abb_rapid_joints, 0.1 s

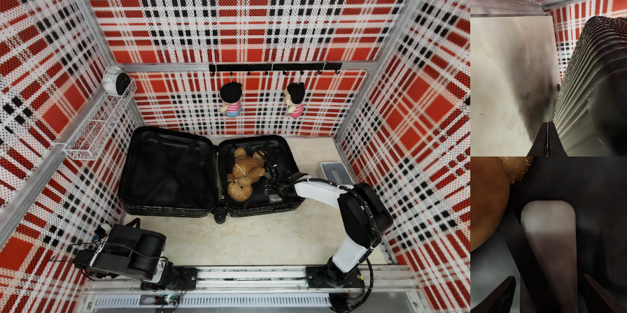R joints 32 99 59 -21 13 20, 363 -124 68, 50 6 -87, 12 -99 1, 72. L joints 82 76 22 -28 74 1, 185 448 110, 96 -10 -28, 25 -19 95, 0. Camera -121 55 878, 64 0 -77, -1 -100 -1
T_ROB_R: MoveAbsJ [32.1,99.5,58.9,-21.3,12.5,20.3], vmax, fine, tool0;
T_ROB_R: g_MoveTo 72.1;
T_ROB_L: MoveAbsJ [81.8,75.8,22.1,-28.4,74.4,0.8], vmax, fine, tool0;
T_ROB_L: g_MoveTo 0.0;

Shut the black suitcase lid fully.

T_ROB_R: MoveAbsJ [32.2,96.0,65.6,-34.3,12.5,20.3], vmax, fine, tool0;
T_ROB_L: MoveAbsJ [76.7,72.8,17.1,-2.2,75.1,-22.7], vmax, fine, tool0;
T_ROB_L: g_MoveTo 0.1;
